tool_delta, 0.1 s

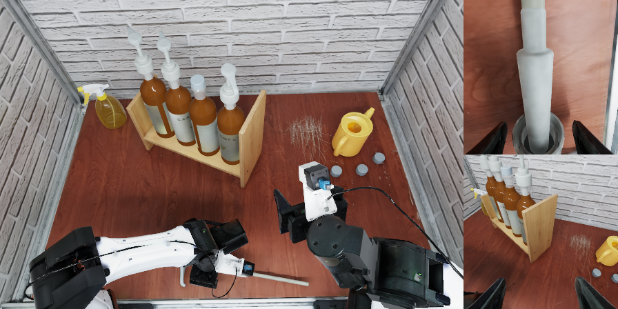R 109 547 248, -31 35 88, 94 -1 33, 70. L -83 864 169, 1 100 0, -20 0 -98, 67. Camera 892, -3 86 52, 100 3 0

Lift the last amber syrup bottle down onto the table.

R500500500500500500501 L500500500500500500501
